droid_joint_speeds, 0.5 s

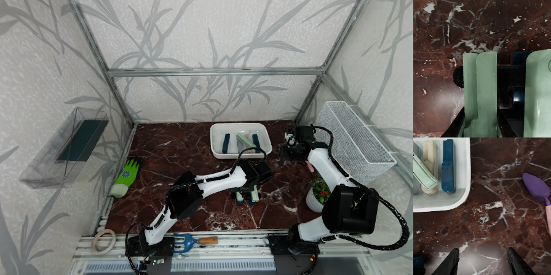R joints -6 87 68 -41 -1 -4, 371 -337 151, 49 -1 -87, -2 -100 0, 53. L joints -65 127 110 -65 -17 -63, 240 -92 82, 31 1 -95, -1 -100 -1, 30. Camera -121 61 882, 64 0 -77, -1 -100 -1

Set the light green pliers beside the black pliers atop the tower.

[0.00, 0.00, 0.00, 0.00, 0.00, 0.00, 0.43, 0.00, 0.00, -0.01, 0.01, 0.00, 0.00, 0.72]
